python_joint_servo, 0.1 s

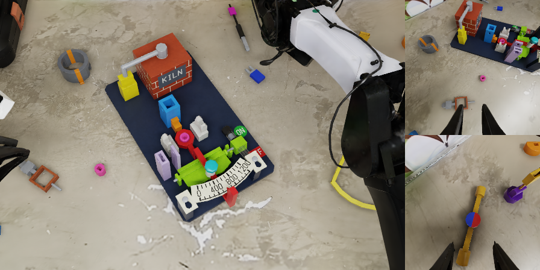R joints 17 147 128 -50 41 58, 570 -235 47, 46 -53 -71, -76 -66 1, 48. L joints 14 59 50 -48 37 43, 262 267 185, 55 -48 -68, -65 -76 1, 22. Camera 11 17 709, 46 -3 -89, -3 -100 2
right.servo_j([0.299, 2.560, 2.240, -0.865, 0.709, 1.015])
right.gripper.move(0.048)
left.servo_j([0.248, 1.029, 0.874, -0.845, 0.650, 0.751])
left.gripper.move(0.022)

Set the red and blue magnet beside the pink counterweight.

right.servo_j([0.301, 2.561, 2.245, -0.858, 0.711, 1.012])
right.gripper.move(0.049)
left.gripper.move(0.023)
